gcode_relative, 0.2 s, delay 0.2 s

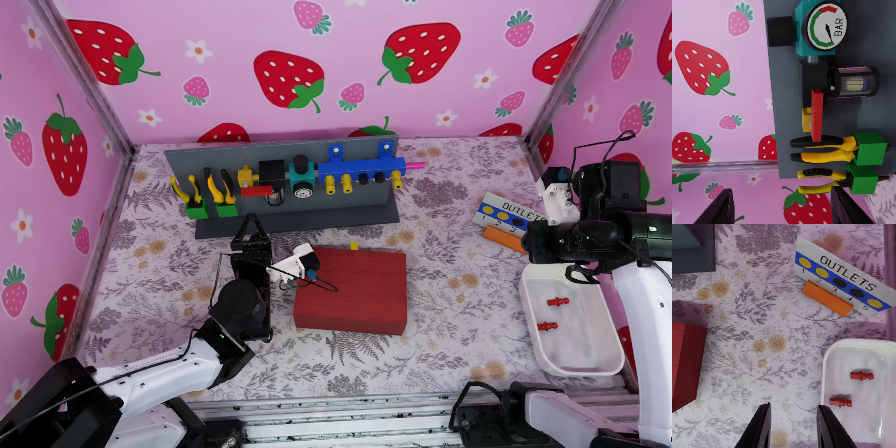R 254 -328 263, 50 -1 -87, -1 -100 0, 32. L 324 167 232, 100 4 2, 2 7 -100, 59. Camera -90 42 874, 55 -4 -84, -5 -100 1

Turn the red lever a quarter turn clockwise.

T1 G91 G1 X0.0 Y0.0 Z0.0 A0.0 B0.0 C0.0 S32.4
T2 G91 G1 X0.1 Y-0.1 Z0.4 A0.3 B-0.2 C-0.4 S59.9
